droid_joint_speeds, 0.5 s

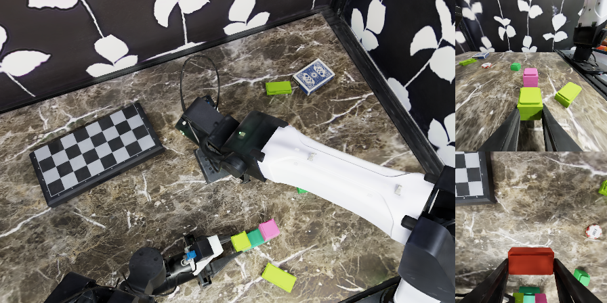R joints 35 110 90 -50 11 27, 384 -85 114, 37 2 -93, 7 -100 1, 63. L joints -40 127 30 83 47 10, 220 -43 43, 4 -99 -16, -100 -4 2, 30. Camera 137 -8 759, 37 -13 -92, -36 -93 -1

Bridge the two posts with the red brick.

[0.22, -0.31, -0.42, 0.05, 0.09, 0.24, 0.45, 0.00, 0.00, 0.00, 0.00, 0.00, 0.00, 0.76]
